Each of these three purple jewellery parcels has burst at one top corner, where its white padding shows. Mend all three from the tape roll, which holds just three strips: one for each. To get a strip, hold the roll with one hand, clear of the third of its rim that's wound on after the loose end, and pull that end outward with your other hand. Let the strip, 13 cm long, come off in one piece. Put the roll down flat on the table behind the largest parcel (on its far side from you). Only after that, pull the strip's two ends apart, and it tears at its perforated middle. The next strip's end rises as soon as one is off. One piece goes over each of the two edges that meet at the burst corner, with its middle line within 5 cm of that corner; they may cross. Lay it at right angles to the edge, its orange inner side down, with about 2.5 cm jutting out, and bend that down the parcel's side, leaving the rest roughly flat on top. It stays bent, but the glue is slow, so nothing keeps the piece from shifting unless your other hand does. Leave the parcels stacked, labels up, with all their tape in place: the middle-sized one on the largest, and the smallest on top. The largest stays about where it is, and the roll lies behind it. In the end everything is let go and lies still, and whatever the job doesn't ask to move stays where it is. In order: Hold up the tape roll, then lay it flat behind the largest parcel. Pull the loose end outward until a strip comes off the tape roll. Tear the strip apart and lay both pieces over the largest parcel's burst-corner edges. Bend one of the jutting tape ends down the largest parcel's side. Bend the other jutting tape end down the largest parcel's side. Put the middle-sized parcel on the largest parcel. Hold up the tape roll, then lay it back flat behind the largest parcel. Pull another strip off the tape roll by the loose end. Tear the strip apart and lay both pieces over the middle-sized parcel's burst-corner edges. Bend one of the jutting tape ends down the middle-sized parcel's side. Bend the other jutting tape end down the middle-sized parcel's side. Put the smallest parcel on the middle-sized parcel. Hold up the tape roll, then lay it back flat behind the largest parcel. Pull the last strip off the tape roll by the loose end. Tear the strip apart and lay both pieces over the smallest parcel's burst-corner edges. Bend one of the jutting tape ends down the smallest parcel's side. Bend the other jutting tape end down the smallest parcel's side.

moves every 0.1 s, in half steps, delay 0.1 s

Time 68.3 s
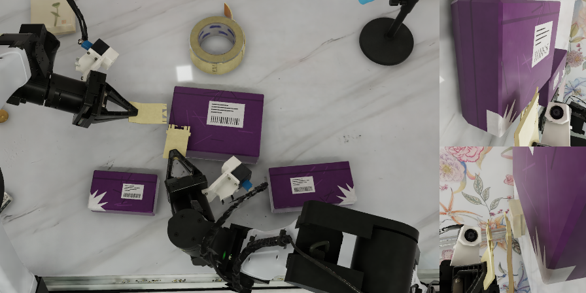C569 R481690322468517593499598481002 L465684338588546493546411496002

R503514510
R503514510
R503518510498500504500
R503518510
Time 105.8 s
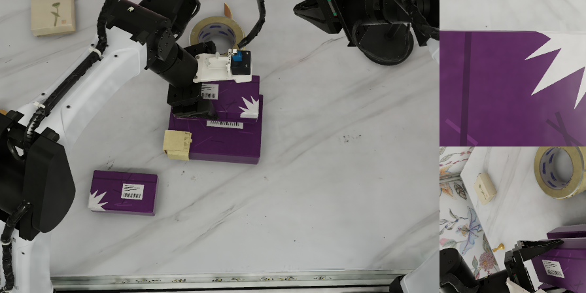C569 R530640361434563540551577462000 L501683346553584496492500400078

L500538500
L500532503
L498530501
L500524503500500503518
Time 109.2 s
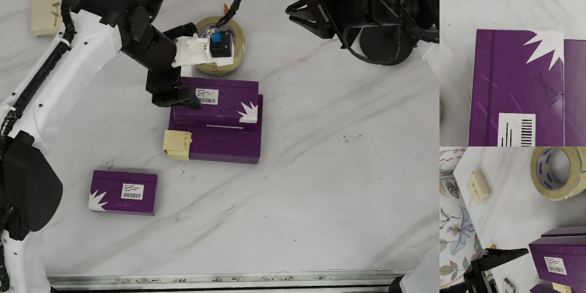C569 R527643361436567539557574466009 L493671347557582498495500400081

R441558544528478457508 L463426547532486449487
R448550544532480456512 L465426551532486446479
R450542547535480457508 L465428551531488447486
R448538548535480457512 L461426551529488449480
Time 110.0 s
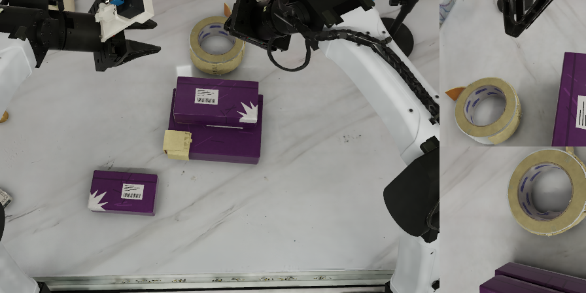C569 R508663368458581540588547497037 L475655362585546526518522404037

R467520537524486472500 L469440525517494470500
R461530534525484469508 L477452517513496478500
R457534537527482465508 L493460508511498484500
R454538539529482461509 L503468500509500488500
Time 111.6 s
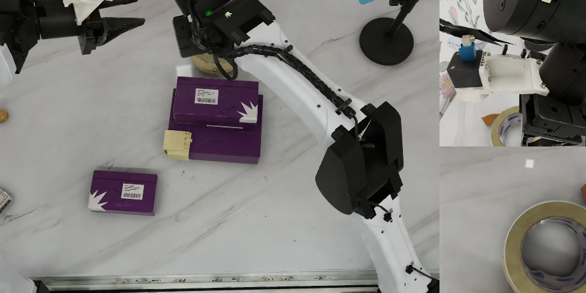C569 R492678377481581555596503528053 L471646366590530533525527407035

R490510510505500494500
R492506509505500496500
R493506510
R495506506
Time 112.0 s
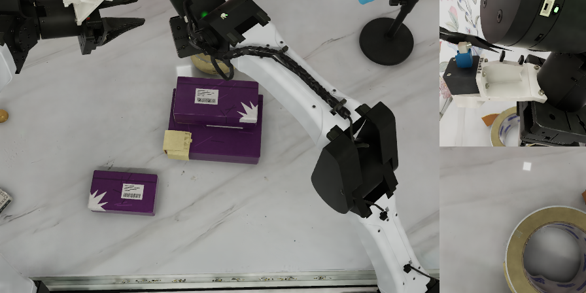C569 R491679377482581556596501529053 L471646366590530533525527407035

R495506506
R495504506
R494502505
R494498505
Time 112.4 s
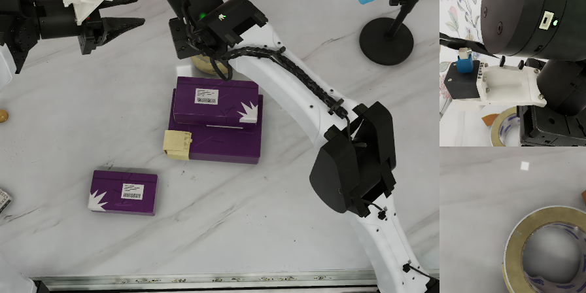C569 R491680378483581556596500529053 L471646366590530533525527407035

R498494504
R498494504
hold
hold
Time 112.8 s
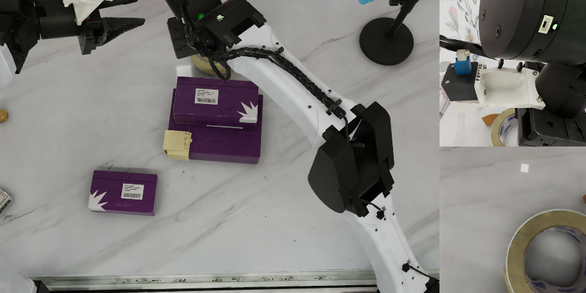C569 R490679378483580557596500529053 L471646366590530533525527407035

hold
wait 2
R503524510
R503546520500502500500
R498574531
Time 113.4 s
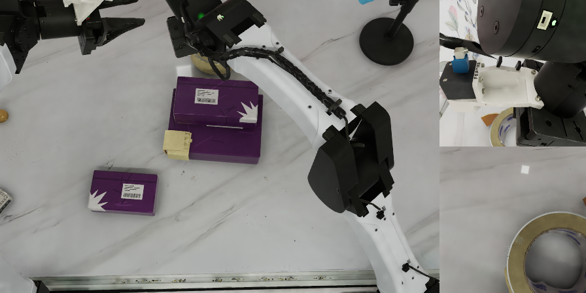C569 R490679379482580558596500529053 L471647366590530533525526407035

R497598532
R501600532
R506590528
R506574528
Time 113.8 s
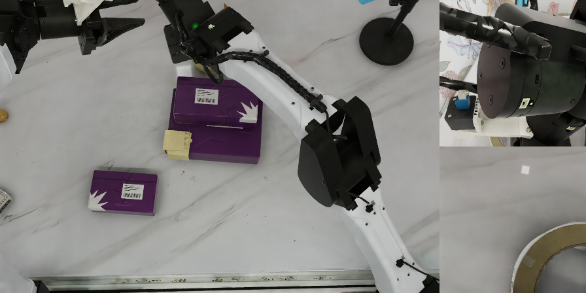C569 R488692383483580557596499529053 L471647366590530533525526407035

R505556524
R504548519
R507534512
R508522507
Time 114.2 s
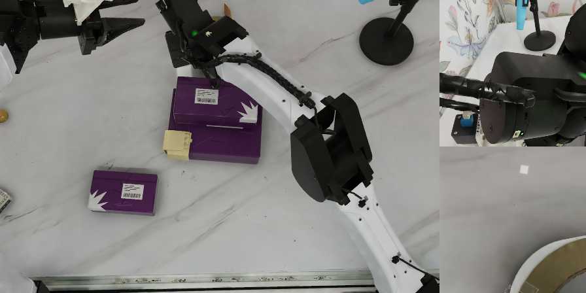C569 R487700386483580558596499529053 L471647366590530533525526407035

R511514504
R511514502
R513516500496502501460
R513516500496502501460
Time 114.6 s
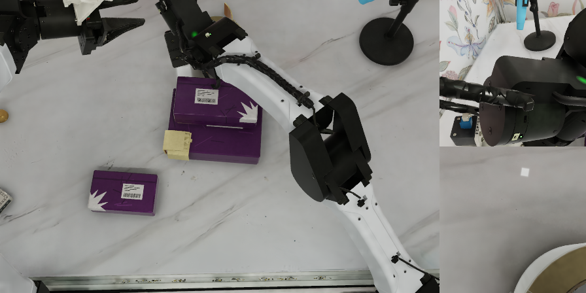C569 R487700387483579559596499528044 L471647366590530533525526407035

R510512500496502501466
R506512495496500501475
R506512495496500501475
R506512495496500501475
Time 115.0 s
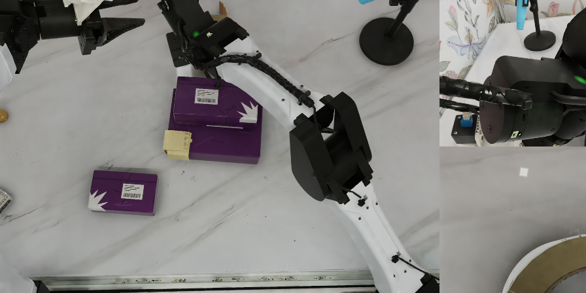C569 R488701387483579559596499528026 L471647366590530533525526407035

R506492495
R506474495
R511444494494494499490
R514416495496486498490
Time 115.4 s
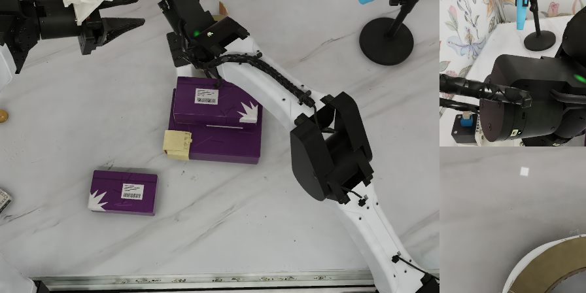C569 R488700387483580558596499529026 L471647366590530533525526407035

R516398498503472498490
R517386503509460496490
R516378495515450496490
R516352491520444497490
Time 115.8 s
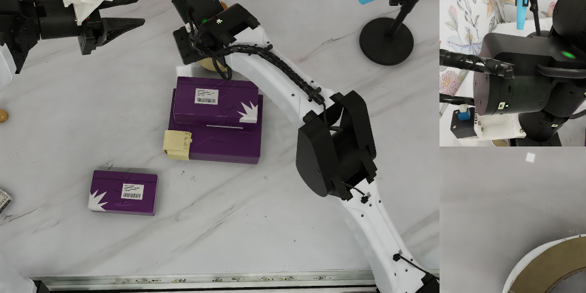C569 R491699385480585549592498540026 L471647366589530533525526407035

R502350493524456505490
R490356503526470508490
R488362494526466508490
R494368485525458507490
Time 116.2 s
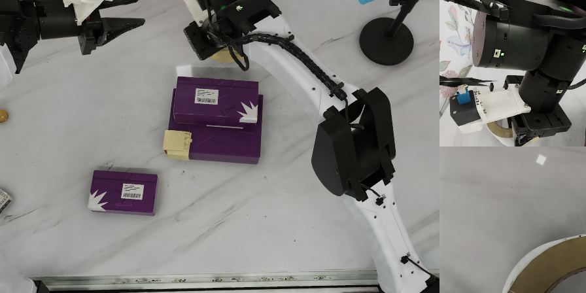C569 R494691384473585546582496556026 L471647366589530533525526407035

R500358473526448505490
R500360483528460507490
R500348480530458510490
R495352466532454509490
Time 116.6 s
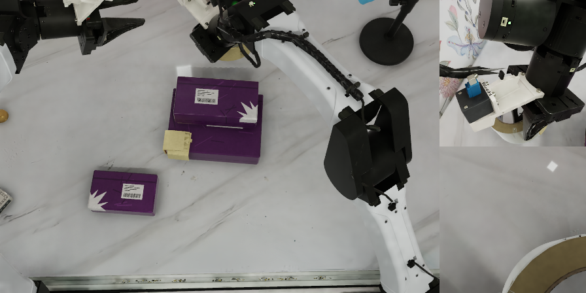C569 R496686380466584541570493571026 L471647366589530533525526407035

R494358448528446507490
R490360433528442507490
R483360423529438509490
R485378439526452508490
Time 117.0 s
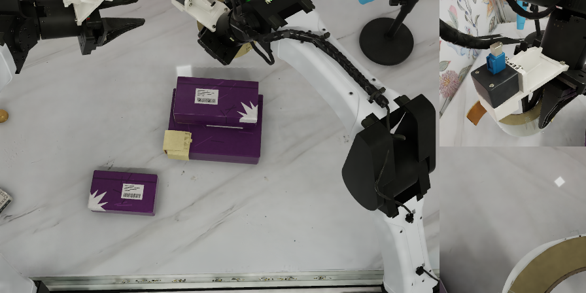C569 R497677372458583536552490585026 L470647366589530533525526407035

R487386435526452508490
R486396434523454508490
R486408438520458507490
R487402442522460509490
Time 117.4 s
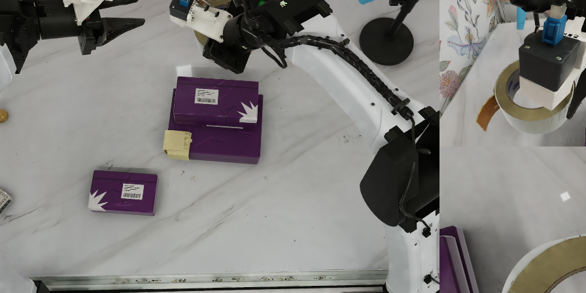C569 R498672363453583529534486593026 L470647366589530533525526407035

R486402448524460509490
R485404446523462511490
R486406451521466512490
R483412460520474513490
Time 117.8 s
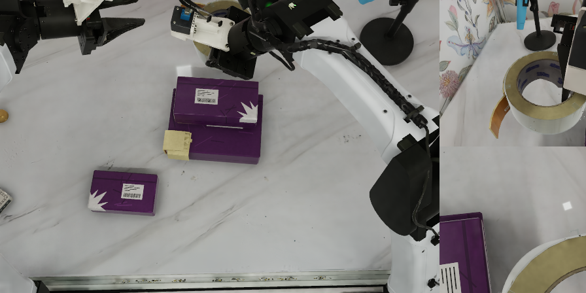C569 R498669357450583524518483597026 L470647366589530533525526407035

R484416465518474511490
R484418465518474511490
R484416465518474511490
R484410465520474513490
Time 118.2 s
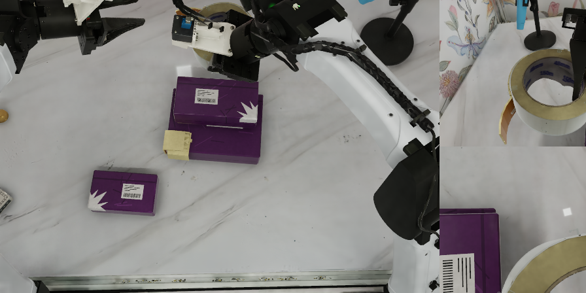C569 R499668355449583521511482598026 L470647366589530533525526407035

R484406465521474515490
R483406467521478515490
R483408473519482516490
R482414476517486517490
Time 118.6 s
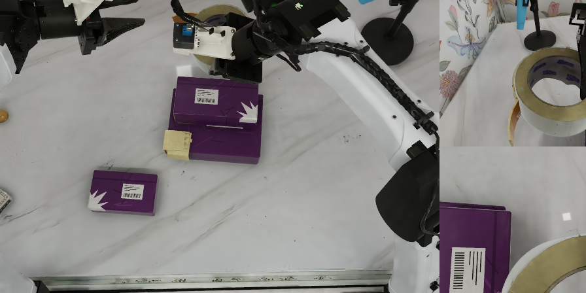C569 R499667353449584519504480598026 L470647366589530533525526407035

R482418479515488516490
R482418479515488516490
R483420480515490516490
R484424482515492516490
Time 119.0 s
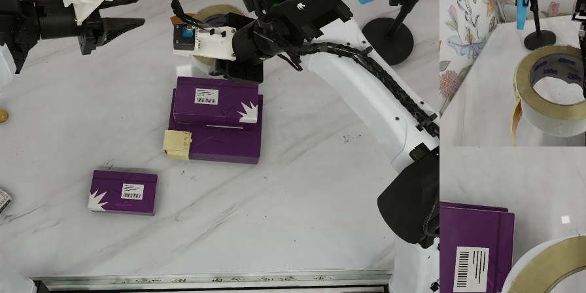C569 R499665352447583519501479598026 L470647366589530533525526407035

R487438490512494513490
R492464499509496508490
R493492508
R496508511
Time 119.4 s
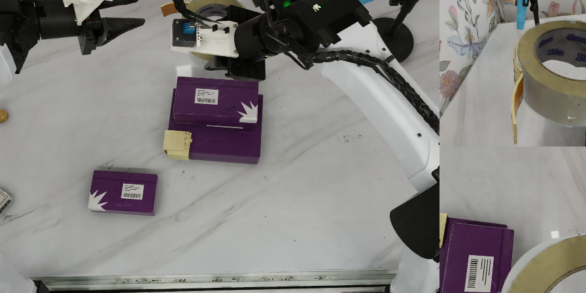C569 R497655349441578521499473596026 L470647366589530533525526407035

R498510511
R498510511
R497510510
R499512508
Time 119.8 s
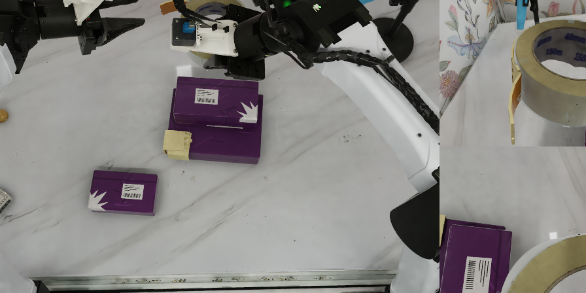C569 R497655349440577522499472596026 L470647366589530533525526407035

R500512507
R499512506
R501508504
R501504502
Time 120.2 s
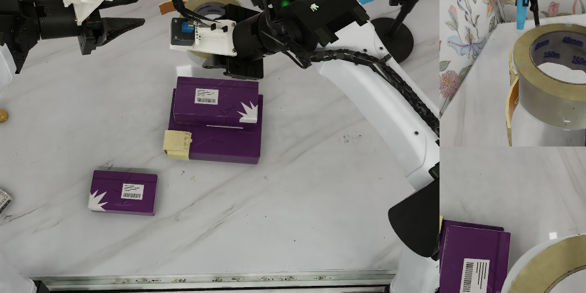C569 R496656350441578522499473596026 L470647366589530533525526407035

hold
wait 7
L506510505497496500500
L514520509493490498500
L525530517492488496500
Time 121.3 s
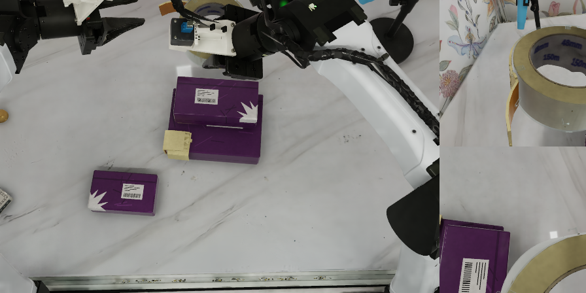C569 R496656350441578522499473596026 L470647367589530534526526407035

L528536521492486496500
L527518517496490495500
L529514519498492497500
L526514518
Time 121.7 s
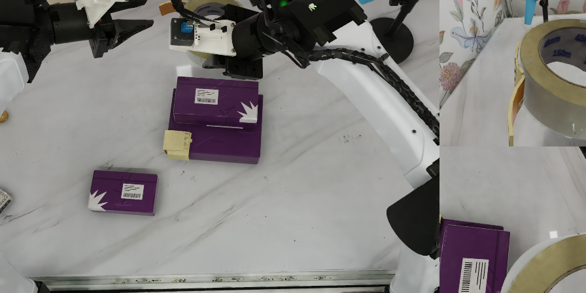C569 R496656350441578522499473596026 L473651369588531538532523408035

L529516516
L524516512
L521512512
L520508510
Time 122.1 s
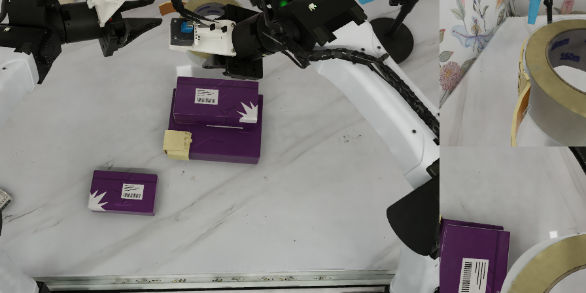C569 R496656350441578522499473596026 L476653370587531539533521408035

L523506511
L526506511
L523502511
L517498510
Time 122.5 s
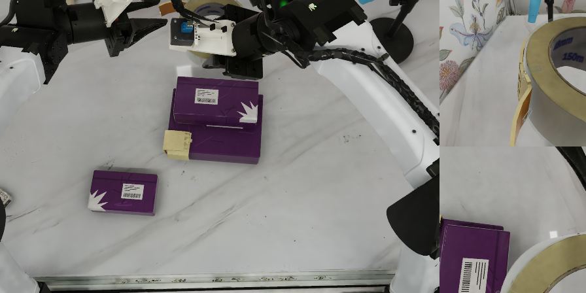C569 R496656350441578522499473596026 L478654371587531538533520408035

L514494509
L513492508
L513492508
L512494506
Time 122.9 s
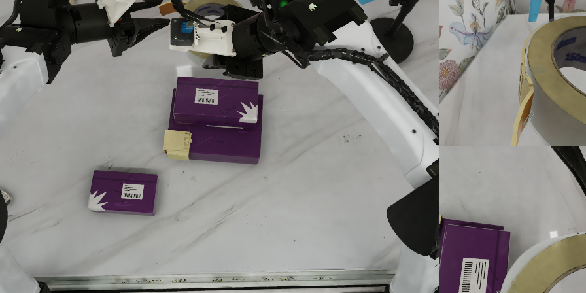C569 R496656350441578522499473596026 L479655372587532539534520408035

L512494506
L511494504
L511494504
L508494504
L505496504
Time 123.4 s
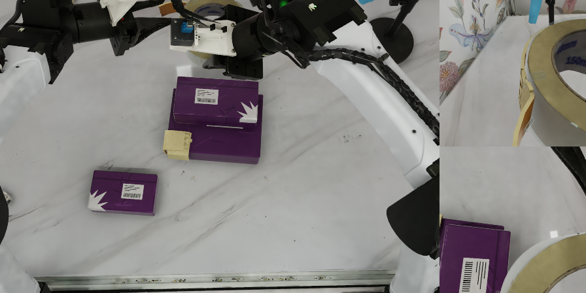C569 R496656350441578521499473596026 L480654372587531539534521408035

L502498503
hold
hold
L500500500500500500466
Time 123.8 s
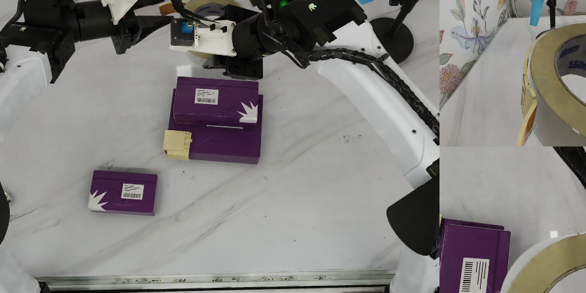C569 R496656350441578521499473596026 L481654373587530539534522408035

L499500498500500500466
L500500500500500500486
hold
hold
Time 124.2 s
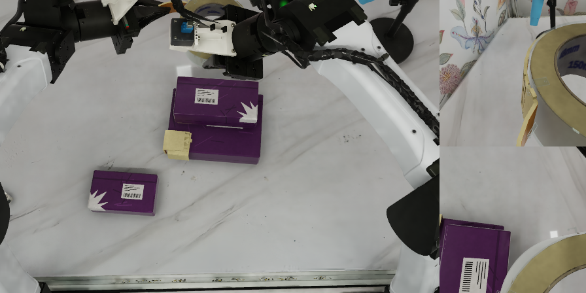C569 R496656350441578522499473596026 L481654373587530539534521408002

hold
L486498505
L472498513
L455496523
L439494528
L421494534
R505502496 L409496535
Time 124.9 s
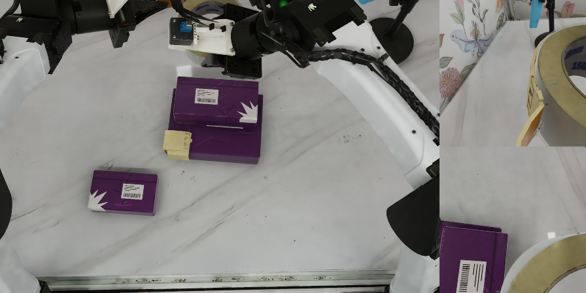C569 R495656350440577522499471596026 L479653375589529536531521407002

R510506497495502496490 L420502529498492504499
R519512499492506493490 L418508531499488506499
R523516498491508492490 L415512536499484508499
R523520498490508490490 L410516539499484508499
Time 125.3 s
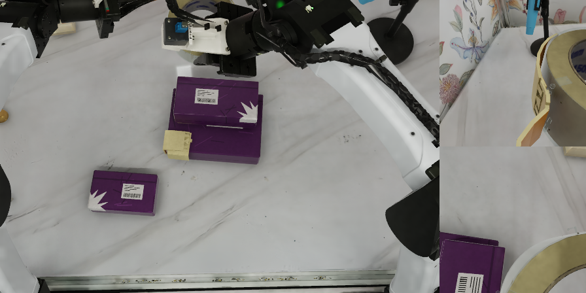C569 R492653350437574522496468595026 L475649376591527531526521406002

R526522498490510490490 L407518542499482508499
R524520499491508492490 L421520531498484507499
R509508506 L463518510495494504499
R498502504 L484510502
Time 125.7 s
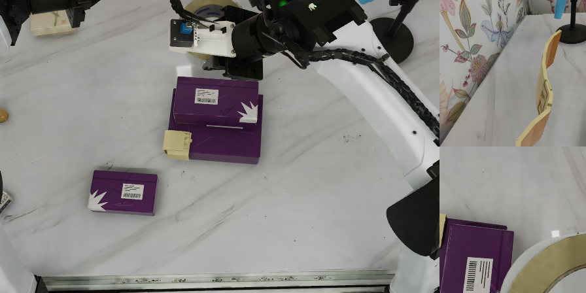C569 R497656349442579521499474597026 L461651383587529540535522409002

R492500503 L486504501
R491500502 L481504501
R491500502 L484506499
R491500502 L485508496
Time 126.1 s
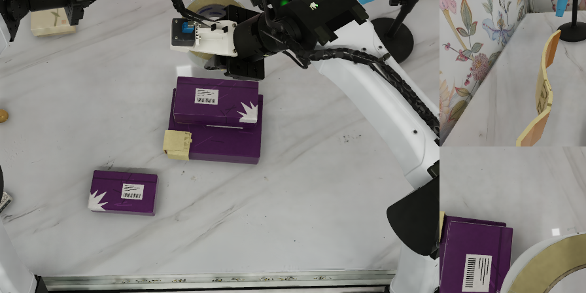C569 R497656350442579521500474597026 L461650384587530540534523409002

R493500500 L485508496
R494500499 L485508494
R496500498 L488506494
L488506494
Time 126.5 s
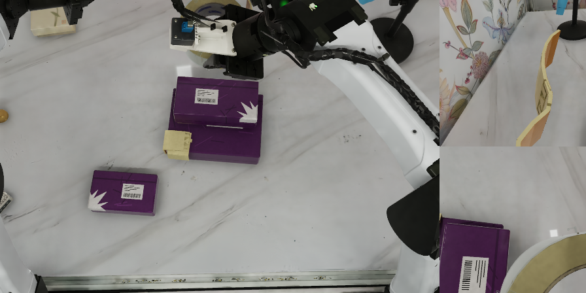C569 R497656350442578522500473596026 L461651385586530540534523409002

L488506494
L491504494
L495502494
L501500494
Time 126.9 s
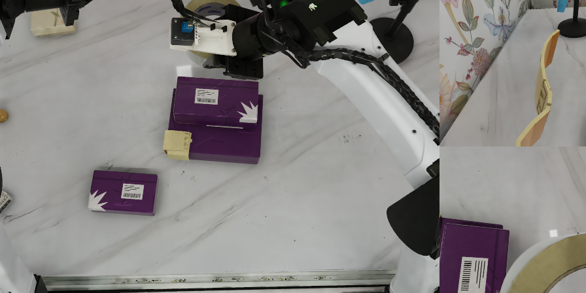C569 R497656350442578522500473596026 L459652384586531540535522409002

L502498496
L503500498
hold
hold
